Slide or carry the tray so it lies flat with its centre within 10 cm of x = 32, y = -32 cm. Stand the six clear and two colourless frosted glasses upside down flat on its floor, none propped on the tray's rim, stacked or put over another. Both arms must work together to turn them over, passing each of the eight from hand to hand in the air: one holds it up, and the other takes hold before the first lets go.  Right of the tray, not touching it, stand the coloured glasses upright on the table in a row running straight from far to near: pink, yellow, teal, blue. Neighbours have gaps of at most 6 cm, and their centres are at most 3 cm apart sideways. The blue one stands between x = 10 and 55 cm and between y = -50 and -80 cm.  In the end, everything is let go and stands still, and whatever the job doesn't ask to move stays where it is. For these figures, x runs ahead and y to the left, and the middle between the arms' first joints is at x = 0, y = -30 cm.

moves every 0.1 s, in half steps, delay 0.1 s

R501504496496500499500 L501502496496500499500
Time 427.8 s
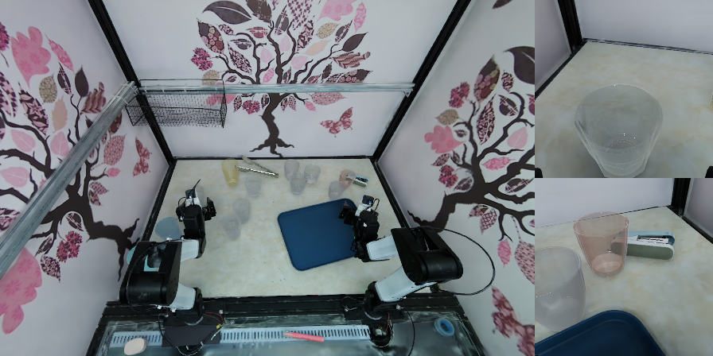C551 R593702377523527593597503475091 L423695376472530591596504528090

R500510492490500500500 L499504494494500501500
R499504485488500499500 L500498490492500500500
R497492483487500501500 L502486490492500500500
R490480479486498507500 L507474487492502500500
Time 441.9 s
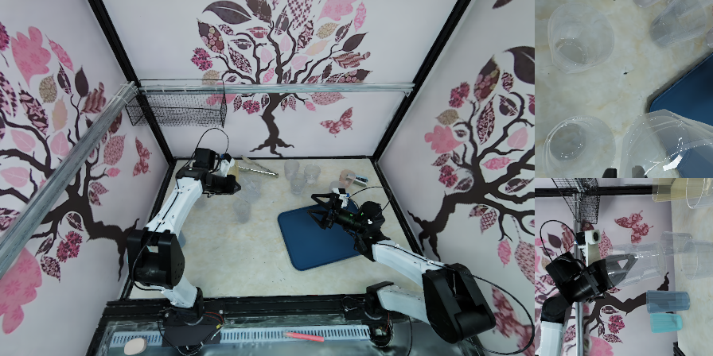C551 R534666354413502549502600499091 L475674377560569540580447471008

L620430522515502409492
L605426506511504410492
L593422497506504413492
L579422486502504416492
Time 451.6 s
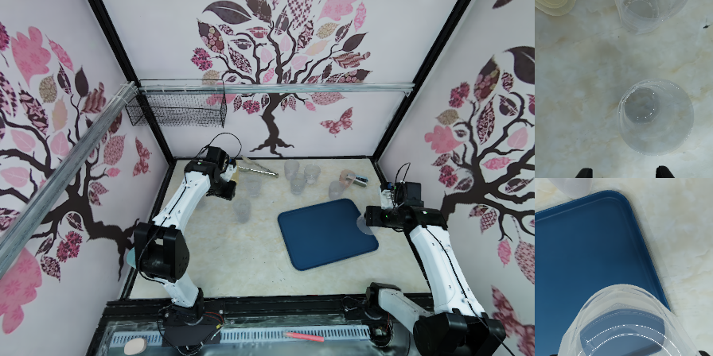C551 R595679347505585553600499492070 L459681373517593532594495466034

R502508490 L493520484489500504500
R501504494 L495516487491500502500
L498512491494500501500
L499508496
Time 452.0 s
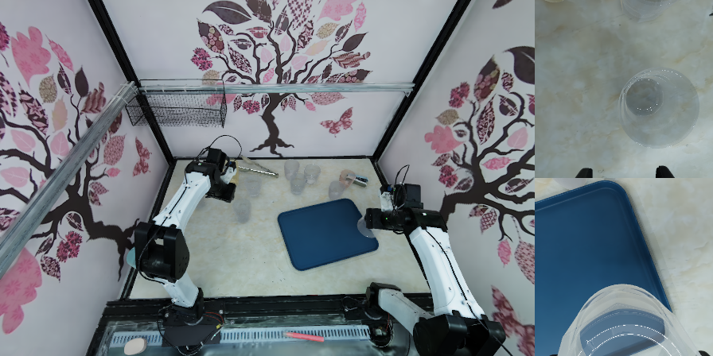C551 R595679345506586551600498492070 L458682371516594530594495466034

L500506500
hold
hold
hold
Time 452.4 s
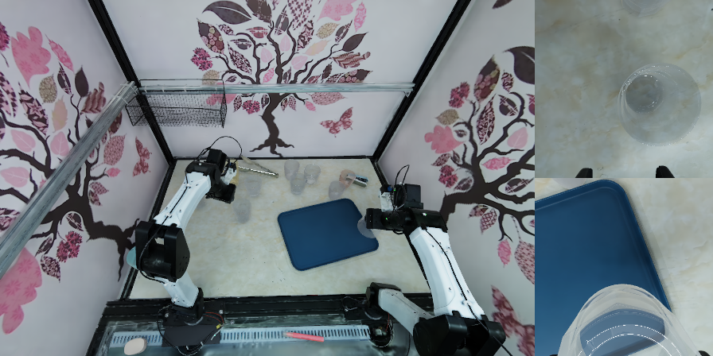C551 R595680345506586551600498491070 L458683371515595528594495466034

hold
hold
R502506511504500499490 L503508515504500499500
R506514522509500498490 L508516530509500498500
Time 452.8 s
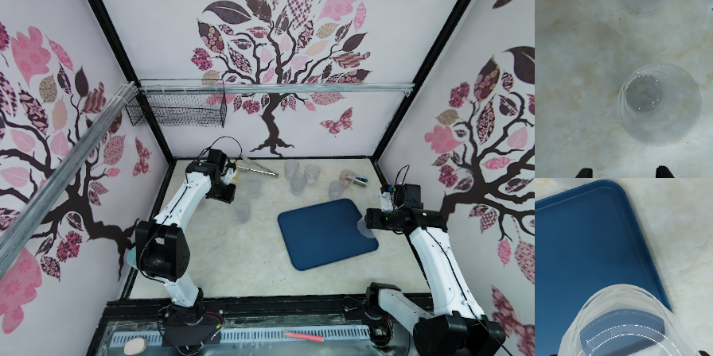C551 R595680345506586551600498491070 L458683371515595528594495466034

R507534526511500498490 L513538544511500498500
R508546530513500499490 L515552552511500498500
R505562524511500498490 L518570551509498498500
R506568520511500498490 L520578549509498498500
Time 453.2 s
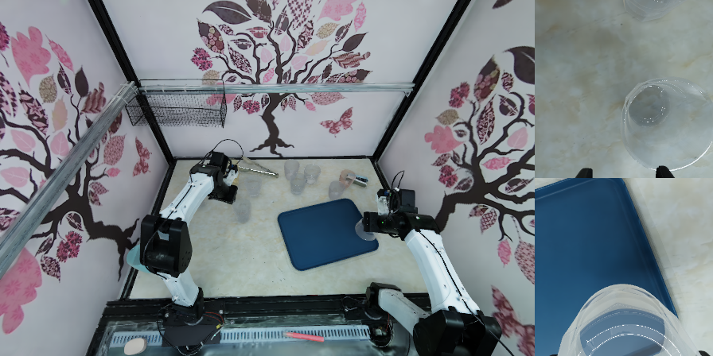C551 R595690346506586550600498490070 L459692375515595528594495466034

R503562517509500498490 L518574539507500497500
R503554515509500498490 L516566532507498497500
R503536515509500498490 L511548523506498499500
R503526513506500499490 L509536516504498499500
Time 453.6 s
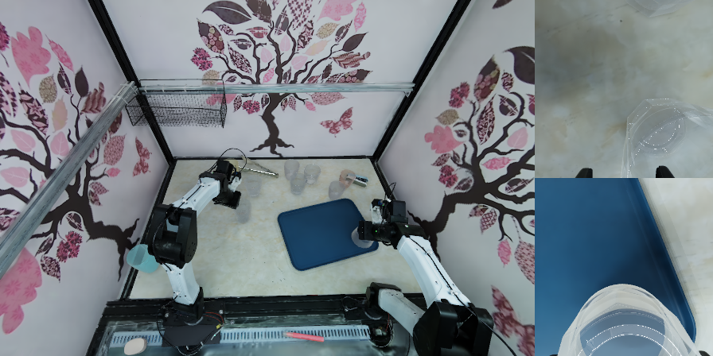C551 R595701344506587549600498490070 L461704377515595526594495465034

R503510515 L507518516506498499500
R503500517506498499490 L505506515507498497500
R501498515 L505498513507498497500
R502498511 L506496511
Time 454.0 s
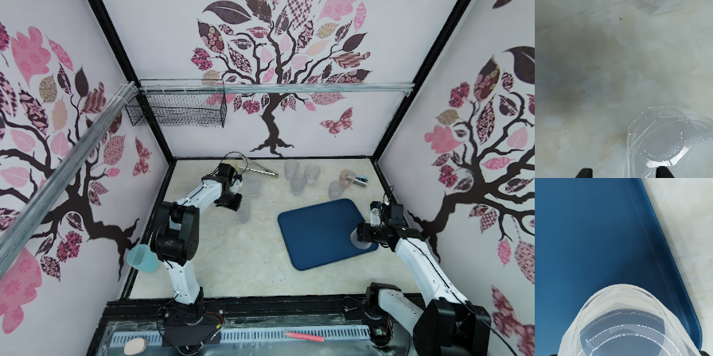C551 R595703345507586550599498490070 L461708378515595526594495465034

R500500508 L504498509
R500500508 L505498507
R501502506 L503498505
R501500504 L503498505
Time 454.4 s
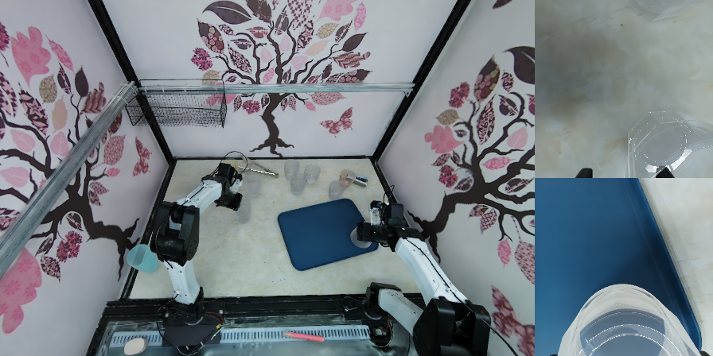C551 R596703345507586551599498490070 L461708379515595528594495465034

L502498502
hold
hold
hold
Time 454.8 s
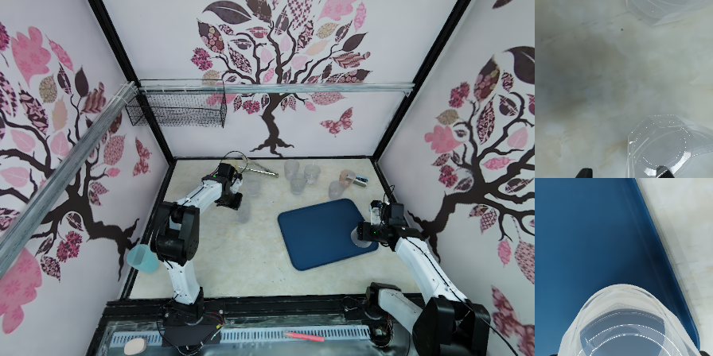C551 R596703346507586551599498490070 L462708379516595529594495466034

hold
R498508502 L500500500500500502465
R498514502 L500500500500500500465
R498514502500500502516 L500500500500500500486
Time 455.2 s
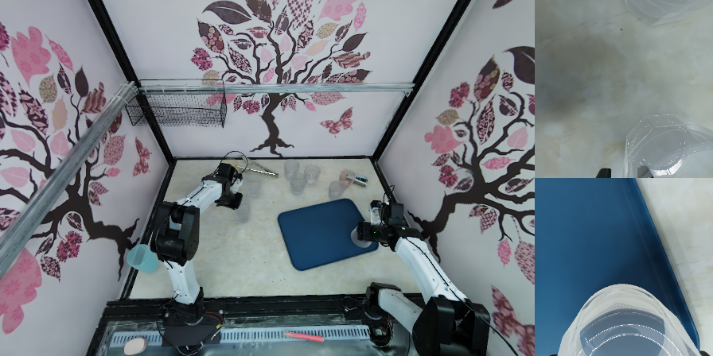C551 R596704346507586551600498490070 L462708379516595529594495466008

R498510500500500500516 L498502500498500502492
R500502502502500500515 L498500500498500502492
L498500500500500502492
R495496485493500503500 L498498498
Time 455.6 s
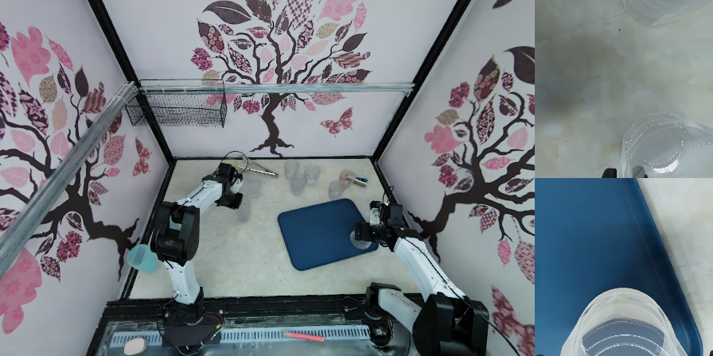C551 R596705347507585552600498490085 L462708379516595529594495466008

R494490472487500503500 L497496495498500502492
R493460476487496501500 L497490495
R494424489494494501500 L497484495
R491408504499484496500 L497476493496500501492
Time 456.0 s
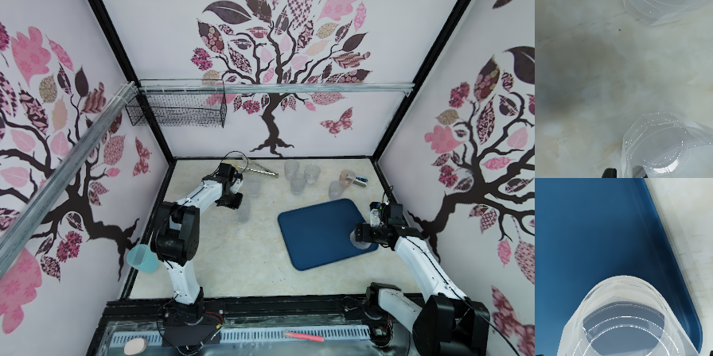C551 R596703345506587548600498491085 L462708379516595528594495466008

R486414507499476494500 L497470493
R477448501492464490500 L498460498
R473474500486456489500 L500452500
R463498502481442486500 L502442502
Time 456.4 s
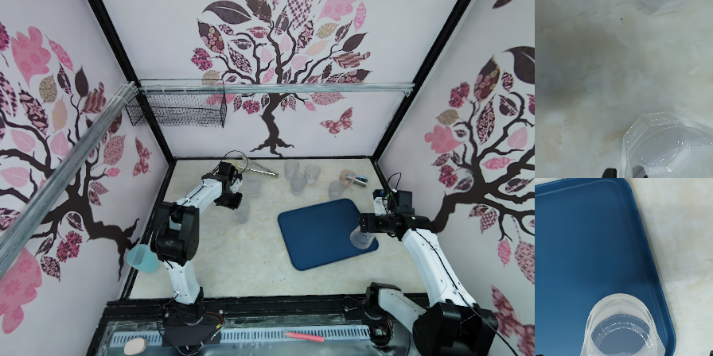C551 R595690349505585552600493502085 L461706378514596525594495466008

R458504503479434483500 L503434505
R454506504479426483460 L503426505507500497492
R454504504479422483460 L503422505509498498492
R454504494479420481470 L505416503513498499492
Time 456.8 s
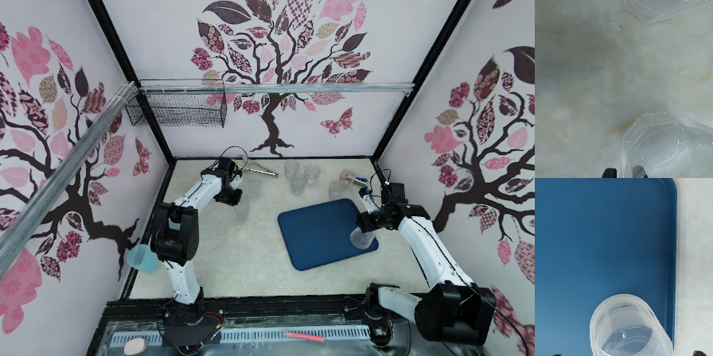C551 R590691351497590544594487533057 L462701379514596525594495466008

R454504484478418481490 L507410504517498497492
R456504466478418481495 L512404503521498496492
R460506457476418480500 L516402503524498495492
R463506443475420482500 L516406503524496495492
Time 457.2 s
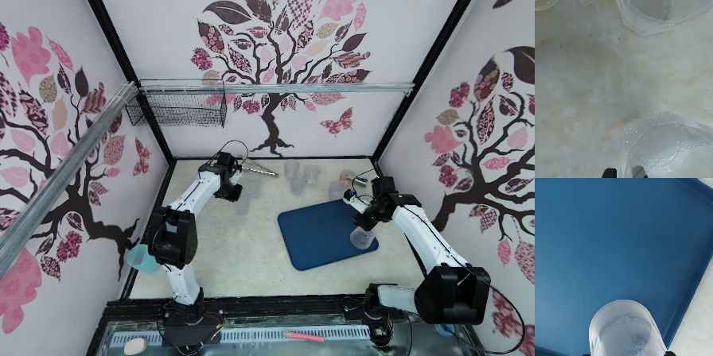C551 R584692350491594532568482571037 L463691379514594530594497467008

R465506435475420482500 L518408504526496493492
R467506425476422480500 L516414503526496493492
R468506420474422480500 L516418501528496494492
R472504412474424478500 L516424503528498494492
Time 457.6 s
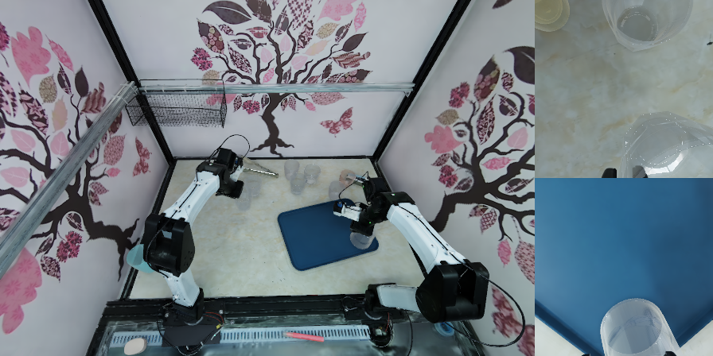C551 R578694343489597520534485593037 L465683378515592537595498467008

R477504407476426478500 L515430505526498493492
R481502406478432479500 L513440505524498495492
R486504405478438479500 L514448503522498494492
R492506412478448481500 L512452503520498494492
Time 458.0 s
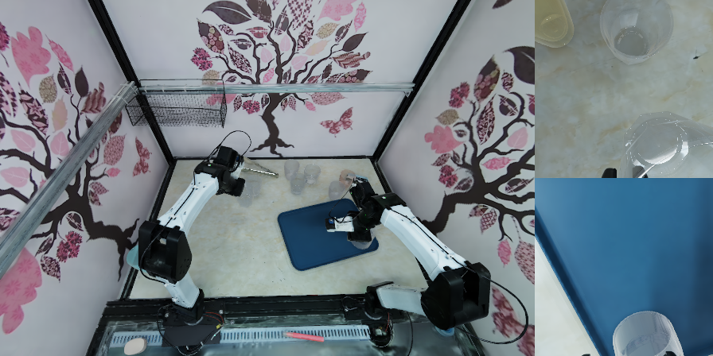C551 R572694334492599511498488599037 L467678378515589544595500468008

R497506420479456481500 L509452504520498494492
R502506433483468484500 L507454506519498496492
R506504442486476487500 L507458506517498496492
R512502453488488489500 L507462506515500495492
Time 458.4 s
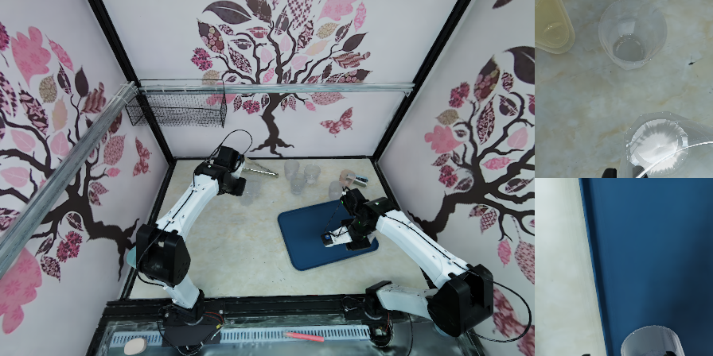C551 R569695328495600507479493598037 L468676378515587547595500468008

R514500462488494491500 L505466505513500495492
R515500466488496491500 L503466505513500495492
R515500468490498492500 L503466505513500495492
R515500470490498492500 L505466505513500495492
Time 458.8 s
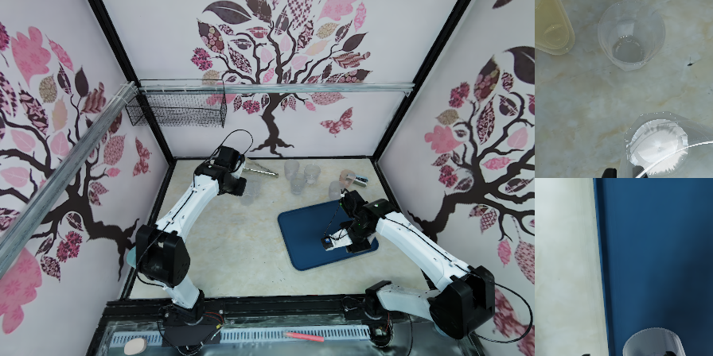C551 R569695327495600506476493597037 L468675378515587547595501468008

R515500470490498492500 L505470505513500495492
R512500472489498494500 L503482505509500498492
R510500480493500496500 L503494505
R507500487
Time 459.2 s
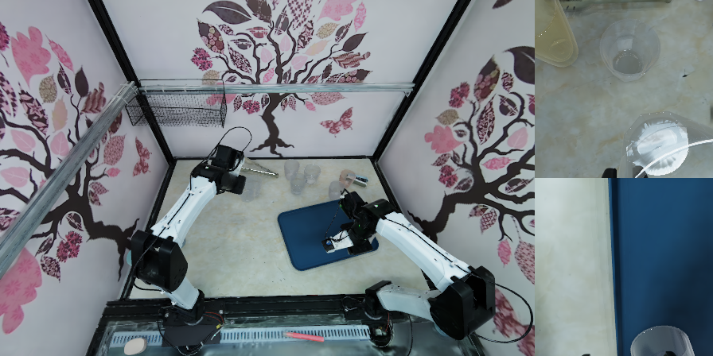C551 R571695324498600502475497597037 L469671378517583553595501468008

R504500493 L500504502
L500504502
L500504502
L500504502
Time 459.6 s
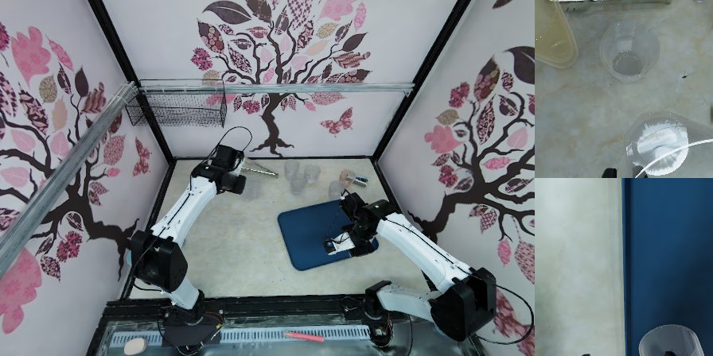C551 R571695322499600501475499597037 L469671378517583553595501468008

L500504502
L500504502
L500504502
hold
L500504502
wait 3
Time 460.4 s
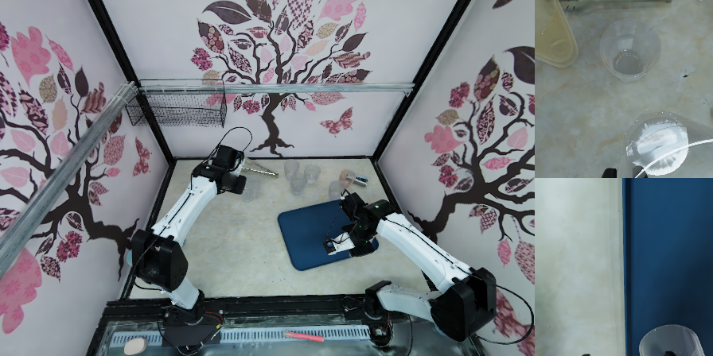C551 R571695322499600501475499597037 L469671378517584552595501468008

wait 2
R494510511504498501500
R490522520507498504500
R491544525509498504500
R491558525509498504500
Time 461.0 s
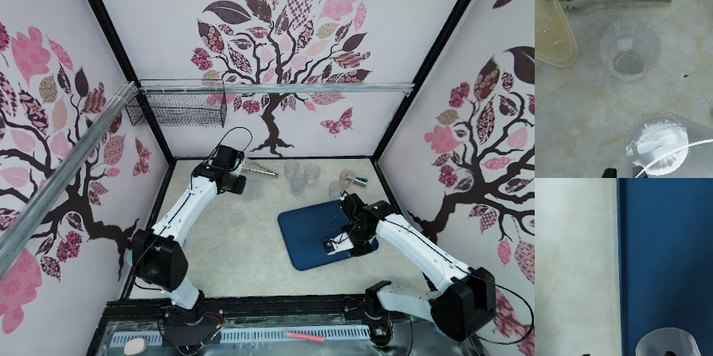C551 R571698324498600503475497597037 L469671378517584552595501468008

R494574517505500503500
R495582513
R496578507502500500500
R497568505500500500500
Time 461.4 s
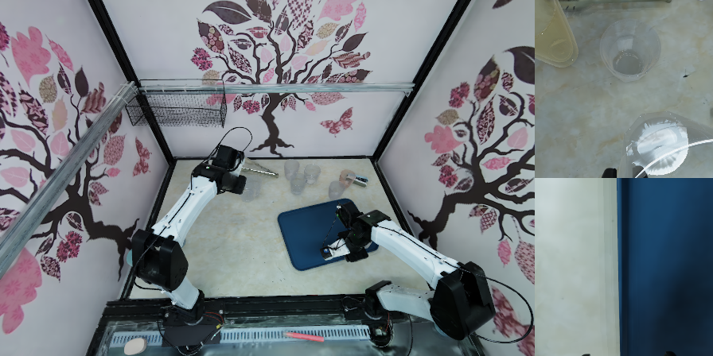C551 R571711322498600502474497596037 L469671378517584552595501468008

R496548507500500500500
R499538504498500500500
R499522506
R497512503
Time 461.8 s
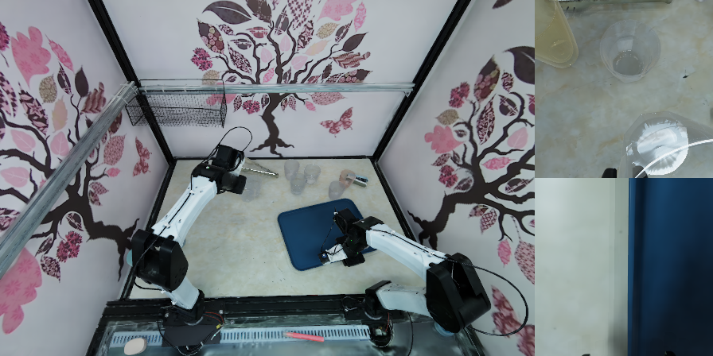C551 R571717322499600501474498596037 L469671378517584552595501468008

R497506503
R500504502
R500504500
R500504500
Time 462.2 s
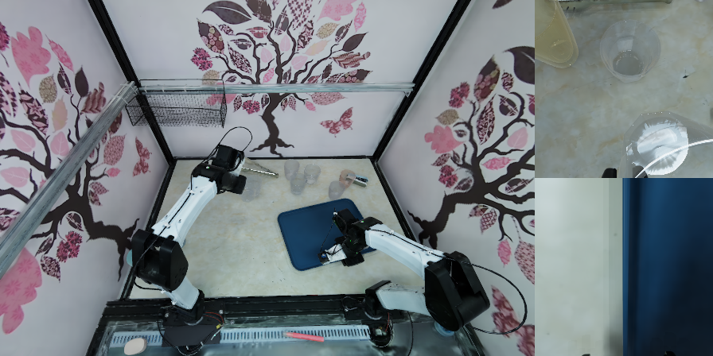C551 R571718323498600502473498596037 L469671378517584552595501468008

hold
hold
hold
hold
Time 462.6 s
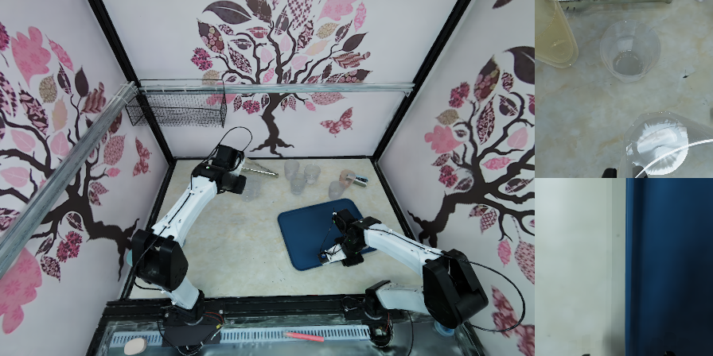C551 R571718323499600501473499596037 L469671378517584552595501468008

hold
R500504500
R500508500
R500514500
R500518498
R501520496
R500520498
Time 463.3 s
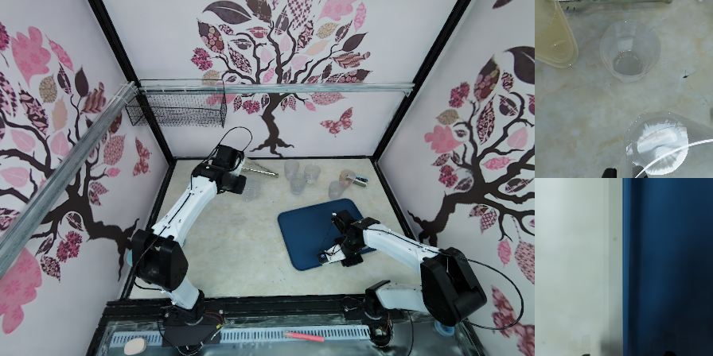C551 R571720323499600501473499596037 L469671378517584552595501468008

R500520500
R500520500
R500520500
R500520498
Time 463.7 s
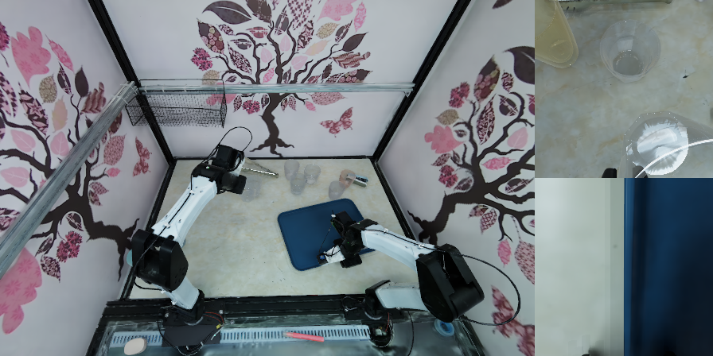C551 R571723323499600501473499596037 L469671378517584552595501468008

R500500500
R500500500
R500498500
R500496502
R500496502
R500498502502500500464
R500498502502500500464
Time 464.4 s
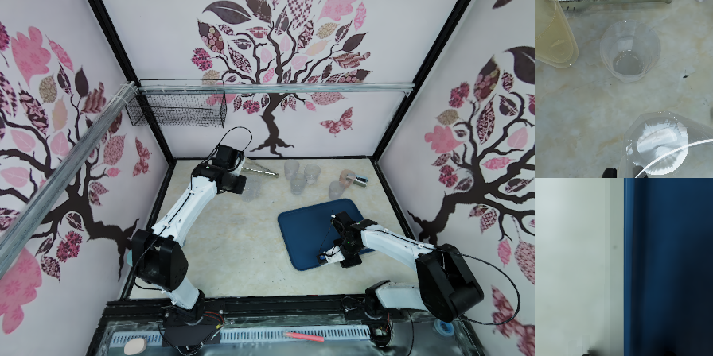C551 R571723323499600501473499596027 L469671378517584552595501468008

R500498502502500500485
R500500498500500500494
R500500498500500500493
R500500498500500500493
R497492497498506500493
R495482497498510500493
R476480497500514500493
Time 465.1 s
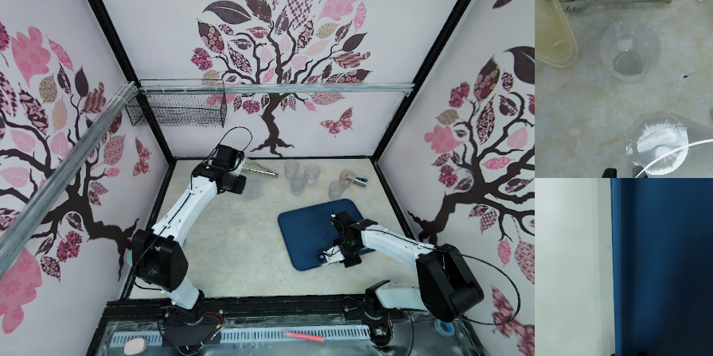C551 R571722323499600501474498596008 L469671378517584552595501468008

R462480498500518500493
R442484496500518500493
R431488495500516500494
R423494496500514500494
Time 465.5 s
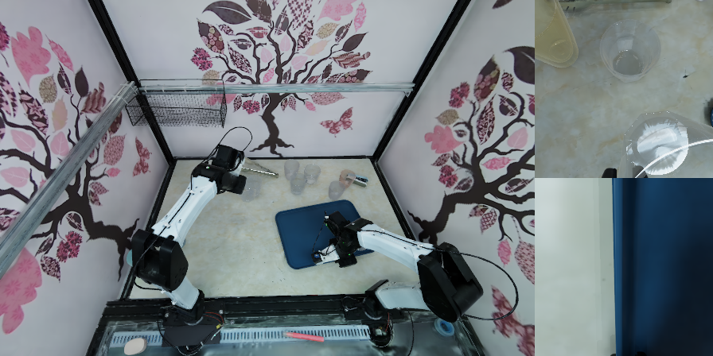C551 R565720322499600502478498598008 L469671378517584552595501468008

R422498493498514500494
R420498493498514500494
R418498493498514500494
R418498491498514500494
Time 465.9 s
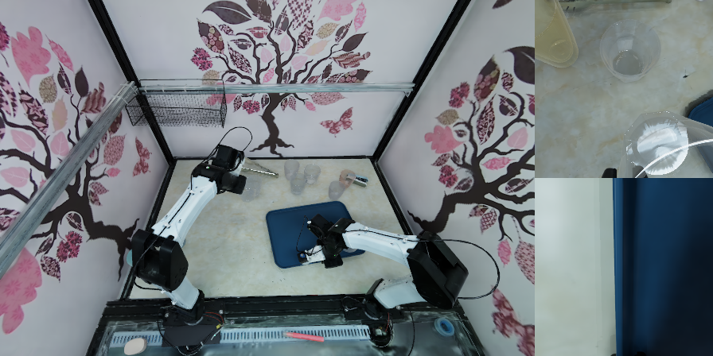C551 R552720322499600502482498598007 L469671378517584552595501468008

R418500491498514502494
R418500491498512502494
R418500491498512502494
R417500488496510501494
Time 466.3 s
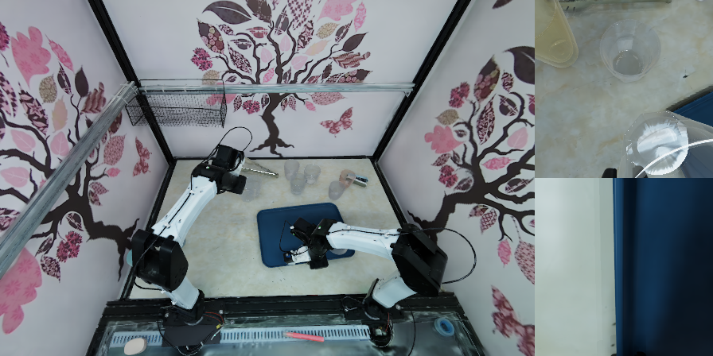C551 R538720321500600503487497599007 L469671378517584552595501468008

R415500488496510499494
R415500486496510499494
R417502484494510499494
R422502483494510499494
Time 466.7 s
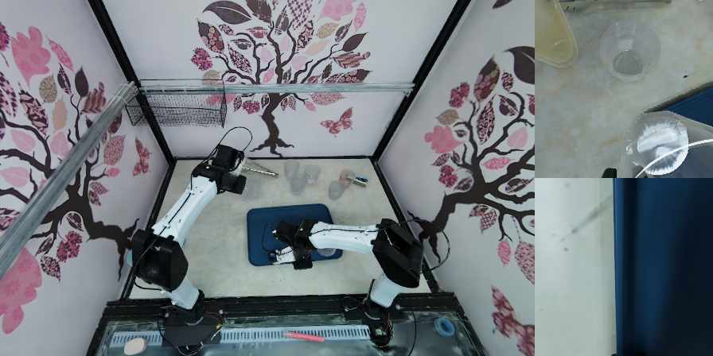C551 R526720320500600503490497599007 L469671378517584552595501468008

R422502483494510499494
R420502481494508499494
R420502481494506501494
R428502482494506501494
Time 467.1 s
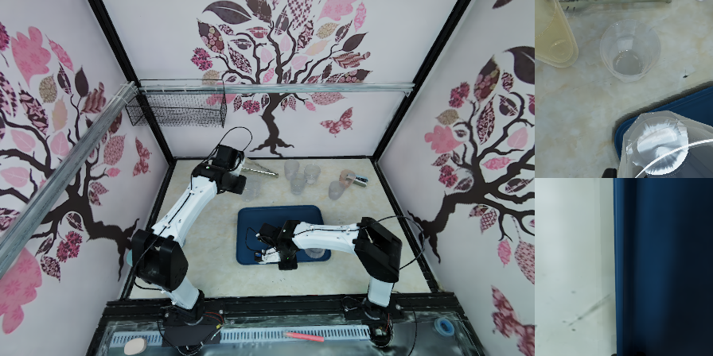C551 R512720320501600504494496600007 L469671378517584552595501468008

R436504482494504501494
R448504483494502501494
R454506484495500503494
R469506483493498503494
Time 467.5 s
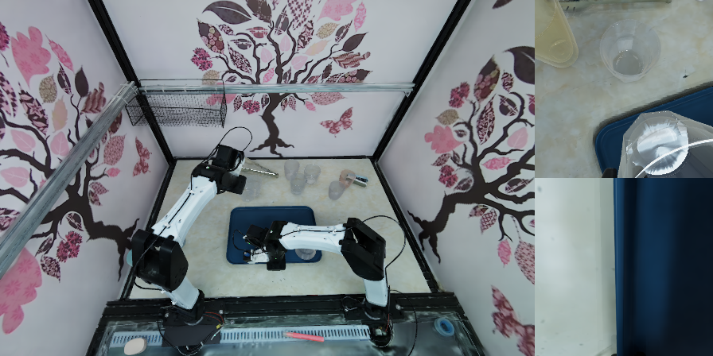C551 R505720319501600504497496600007 L469671378517584552595501468008

R479506485493498503494
R483506484493498503494
R483506484493498503495
R485506484493498503495
